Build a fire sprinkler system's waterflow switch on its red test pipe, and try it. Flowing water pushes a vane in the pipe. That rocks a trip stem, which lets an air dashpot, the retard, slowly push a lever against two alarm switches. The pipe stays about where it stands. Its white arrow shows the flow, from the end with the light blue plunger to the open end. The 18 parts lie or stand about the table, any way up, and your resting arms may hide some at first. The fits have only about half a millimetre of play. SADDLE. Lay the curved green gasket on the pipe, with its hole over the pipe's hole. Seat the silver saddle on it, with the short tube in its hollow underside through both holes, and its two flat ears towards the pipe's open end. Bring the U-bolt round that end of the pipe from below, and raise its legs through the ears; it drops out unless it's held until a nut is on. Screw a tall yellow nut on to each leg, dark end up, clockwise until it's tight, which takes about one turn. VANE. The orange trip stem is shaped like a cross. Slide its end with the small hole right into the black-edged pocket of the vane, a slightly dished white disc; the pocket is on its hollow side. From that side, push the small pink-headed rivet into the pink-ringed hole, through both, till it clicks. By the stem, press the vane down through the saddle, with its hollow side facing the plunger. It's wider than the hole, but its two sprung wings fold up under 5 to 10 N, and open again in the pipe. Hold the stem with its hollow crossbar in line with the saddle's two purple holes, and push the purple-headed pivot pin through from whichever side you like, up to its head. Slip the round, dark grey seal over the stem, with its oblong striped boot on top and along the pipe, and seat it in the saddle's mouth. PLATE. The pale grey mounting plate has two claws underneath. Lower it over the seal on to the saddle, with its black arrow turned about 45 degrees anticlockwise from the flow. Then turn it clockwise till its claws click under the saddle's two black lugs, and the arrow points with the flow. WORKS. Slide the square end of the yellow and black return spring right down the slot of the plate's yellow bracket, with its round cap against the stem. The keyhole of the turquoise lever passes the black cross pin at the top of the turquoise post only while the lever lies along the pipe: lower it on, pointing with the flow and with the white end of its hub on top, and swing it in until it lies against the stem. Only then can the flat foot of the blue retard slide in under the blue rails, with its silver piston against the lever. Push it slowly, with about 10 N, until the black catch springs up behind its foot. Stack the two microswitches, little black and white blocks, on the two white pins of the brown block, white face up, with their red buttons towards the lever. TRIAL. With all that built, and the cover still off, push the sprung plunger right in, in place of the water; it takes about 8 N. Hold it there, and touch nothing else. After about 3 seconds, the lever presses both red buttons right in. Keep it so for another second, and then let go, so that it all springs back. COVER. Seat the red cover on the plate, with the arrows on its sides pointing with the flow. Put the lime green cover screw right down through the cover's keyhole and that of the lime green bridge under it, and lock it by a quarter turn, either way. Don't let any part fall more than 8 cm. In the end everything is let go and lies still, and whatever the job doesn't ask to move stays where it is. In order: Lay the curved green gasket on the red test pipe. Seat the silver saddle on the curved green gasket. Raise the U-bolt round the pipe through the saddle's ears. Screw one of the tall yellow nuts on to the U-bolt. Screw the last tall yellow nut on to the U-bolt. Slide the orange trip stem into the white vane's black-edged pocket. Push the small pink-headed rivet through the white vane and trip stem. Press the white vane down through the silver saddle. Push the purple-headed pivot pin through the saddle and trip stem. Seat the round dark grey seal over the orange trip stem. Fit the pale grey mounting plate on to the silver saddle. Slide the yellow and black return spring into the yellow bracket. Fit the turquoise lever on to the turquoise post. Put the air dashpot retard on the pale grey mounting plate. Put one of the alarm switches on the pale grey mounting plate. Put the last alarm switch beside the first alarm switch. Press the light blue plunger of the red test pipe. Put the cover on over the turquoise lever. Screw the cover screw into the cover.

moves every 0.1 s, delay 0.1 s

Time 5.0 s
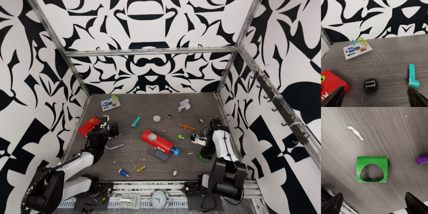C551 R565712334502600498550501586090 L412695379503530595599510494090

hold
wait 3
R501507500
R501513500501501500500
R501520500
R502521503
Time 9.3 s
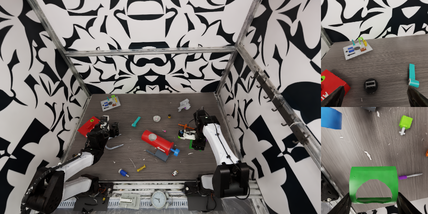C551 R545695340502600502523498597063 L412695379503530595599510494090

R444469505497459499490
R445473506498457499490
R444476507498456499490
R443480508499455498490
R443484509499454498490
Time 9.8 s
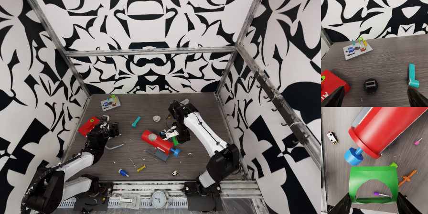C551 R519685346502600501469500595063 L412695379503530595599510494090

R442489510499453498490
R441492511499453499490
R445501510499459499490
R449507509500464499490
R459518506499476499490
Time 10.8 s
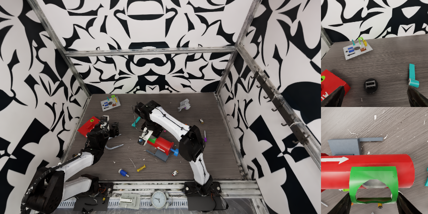C551 R482693353503600502415502553063 L412695379503530595599510494090

R497500502501498501490
R498499501
hold
hold
R499501500
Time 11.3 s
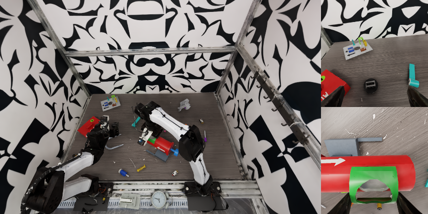C551 R481694354502600502415501553063 L412695379503530595599510494090

R499502500
R499504499501498500490
R499506499
R499506499
R499504499
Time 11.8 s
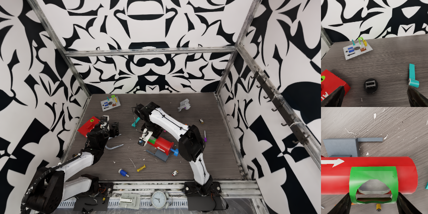C551 R481696354503600502414501552063 L412695379503530595599510494090

R499503499
R499504499
R499500499
hold
R499498499501499501514
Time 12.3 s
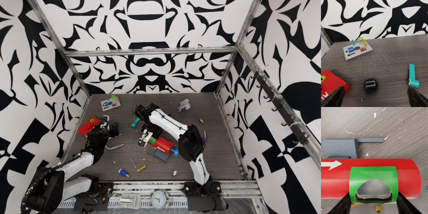C551 R481697354503600502414502552063 L412695379503530595599510494090

R499499499501499501510
R499499499501499501509
hold
hold
R500498499
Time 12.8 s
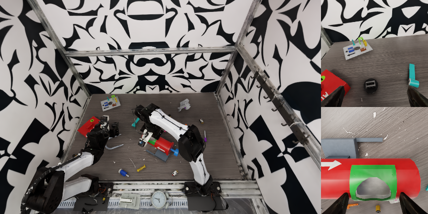C551 R481697354503600503414501551073 L412695379503530595599510494090

R501492498
R501486497
R502481498
R502475498
R502479499
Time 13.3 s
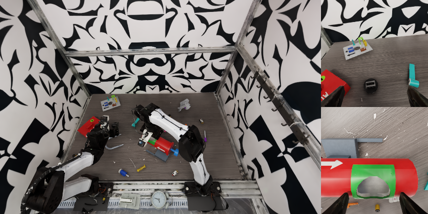C551 R480695353502600504414500550073 L412695379503530595599510494090

R503487498
R504494497
R503496498
R502495499
R502496499
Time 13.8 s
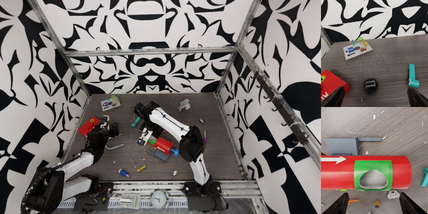C551 R481692353502600504414500550073 L412695379503530595599510494090

R501496500
R501499500
hold
hold
R500502500
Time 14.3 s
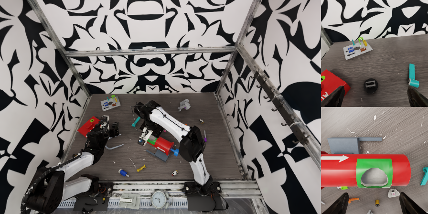C551 R481690353502600504414500550073 L412695379503530595599510494090

R500502500
R500502501
R500502501
R499502500
R499502500
R499502500
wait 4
R503495502
R506489504
R516483512499501500500
R527479519
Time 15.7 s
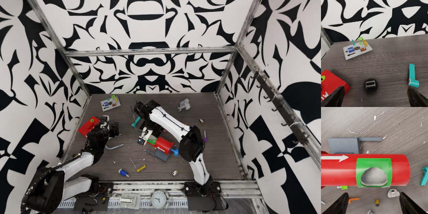C551 R481689354502600504414500550073 L412695379503530595599510494090

R539483529495510505500
R545489533491517510500
R548495536487524516506
R546498537486528521506
R540501537486529524507
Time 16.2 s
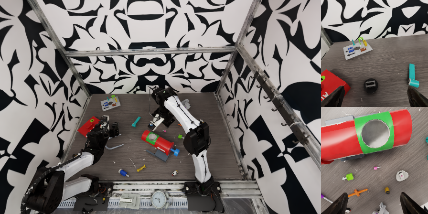C551 R499684369490600499428494570077 L412695379503530595599510494090

R535502538487530527500
R531503541488530529500
R530503545490531531500
R530503548492531532505
R530503551494532533505
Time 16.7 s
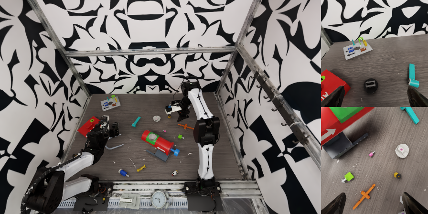C551 R520688387458591494467491594083 L412695379503530595599510494090

R530503553495531534506
R530503556497531535500
R531504559499529535500
R531504560500528535500
R530505561502525533500
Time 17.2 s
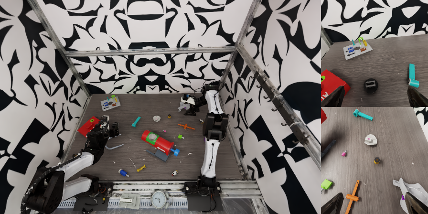C551 R538696406429569512512495599089 L412695379503530595599510494090

R530505562504523531500
R524505557505515523500
R519505551505508515500
R507503538505503509500
R497505520502501507500
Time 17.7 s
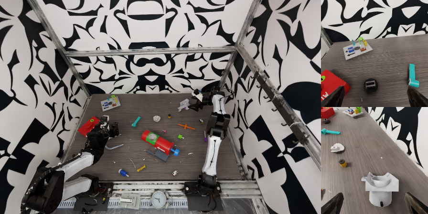C551 R550704428418548533536498593089 L412695379503530595599510494090

R492502504498500506500
R494496502499500504500
R496497502500500504500
R496497502500500503500
R496497502500499503500
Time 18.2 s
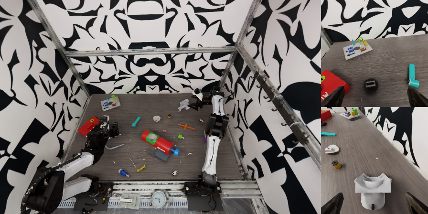C551 R551706430417546533538500593089 L412695379503530595599510494090

R496498501
R496498501
R496499498
R497499498
hold
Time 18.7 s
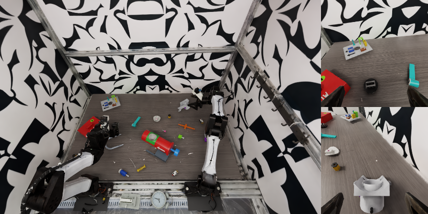C551 R550705431416543533537500593089 L412695379503530595599510494090

hold
hold
hold
hold
hold
R501498500
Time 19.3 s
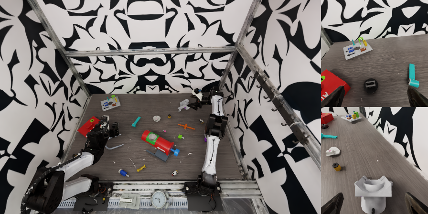C551 R549706431416543533537501593089 L412695379503530595599510494090

R501498501
R501498501
R497503502
R493507504
R489512505501501500500
R486506507504501499500
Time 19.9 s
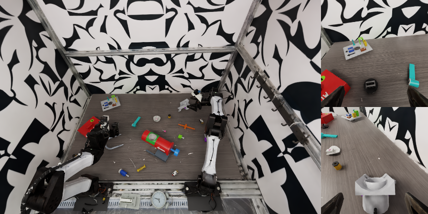C551 R548711430415544531537506593089 L412695379503530595599510494090

R489494510507501498500
R492484513510501497500
R496481514510501497500
R497484511508501497500
R497486510507501497500
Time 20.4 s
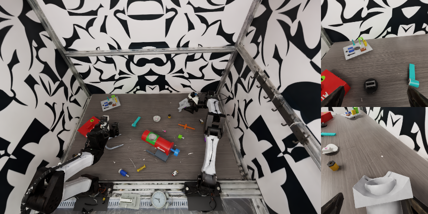C551 R544717431415543530537508593089 L412695379503530595599510494090

R496489508506501497500
R495490508506501498500
R495490508506500497500
R497486508507500497500
R499484508506500497500
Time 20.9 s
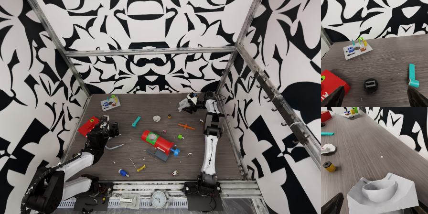C551 R542719431415542531537508593089 L412695379503530595599510494090

R501484507506501497500
R502484507506501497500
R502485507506501497500
R501485506505501497500
R501486505505501497460
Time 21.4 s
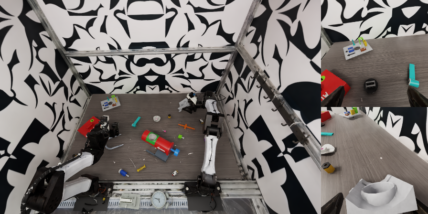C551 R541718432415542531537506593089 L412695379503530595599510494090

R501488504504501497460
R500494502502500498460
R500498501501500499460
R500500500500500500460
R500500500500499501460
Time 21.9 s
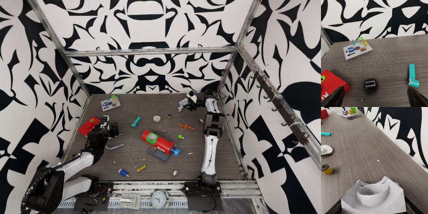C551 R542715433417544534538502592068 L412695379503530595599510494090

hold
hold
hold
R500503499
R500504499
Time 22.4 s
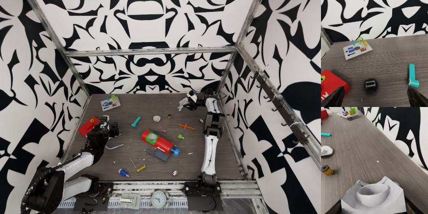C551 R542714434417544534538501592068 L412695379503530595599510494090

R499504500
R499506499
R499507499
R499507499
R499507499
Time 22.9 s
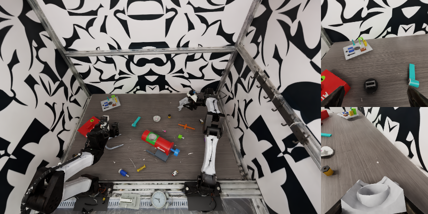C551 R542713434416543534538501593068 L412695379503530595599510494090

R500505499
R500502500
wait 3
R500493500 L502494499
R501487500 L504488498
R497474492 L515476494499502501500
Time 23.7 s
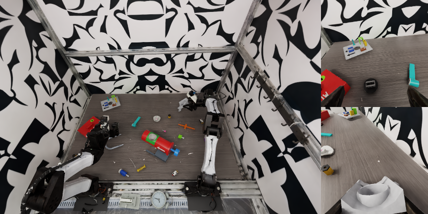C551 R542715433416543533537502593068 L412695379503531595599510494090

R493463485 L525464491500503502500
R488459475492503503490 L538460485496510507500
R485448473488504505490 L544466479491515513500
R482444471479507508490 L548476475486520519500
R479449468470509511490 L551484472484524524500
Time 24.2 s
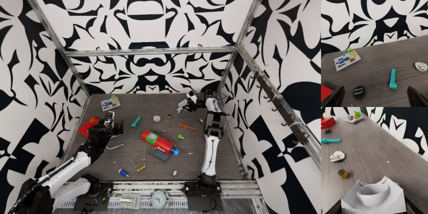C551 R539709426415543530539514591068 L428678375516530594597514479090

R478459461460510513490 L552492470484527528500
R478466458455511514490 L553496470485530530500
R478469457453512514490 L555500470486532531495
R479470456452512513490 L557500469488534531495
R478467457453512511490 L559499469490535530500
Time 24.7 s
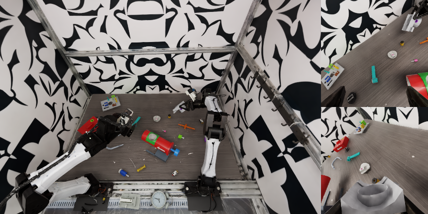C551 R531700413411542520543559568068 L454668366537549579575534444087

R478467458453512510490 L559499469492536529500
R478468457452512509490 L559501471494534527500
R478470456451512508490 L558503473495533526500
R479472456451512507490 L553508478496524520500
R478473455450512506490 L547512484497516514500
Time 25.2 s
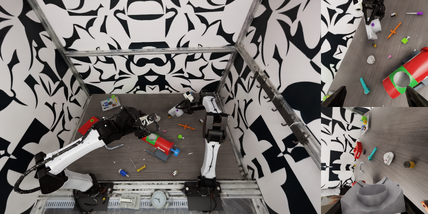C551 R523693400409540508541589519068 L482664357549566557533547418085

R478474454450512505490 L530516492498508509500
R477474454450512504490 L518515500499503506500
R477475454450511502490 L506508503500501503500
R477475454450511501490 L502501502
R476476453450512499490 L500497502
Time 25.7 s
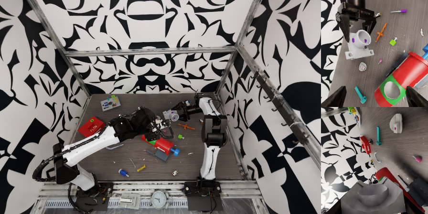C551 R514688385407537497535585461068 L493670354548572550519546414085

R476478451450512498490 L501497502
R475478452452511497490 L501497502
R475480455455511497490 L501497502
R474484457466509497490
R472486459478507498490
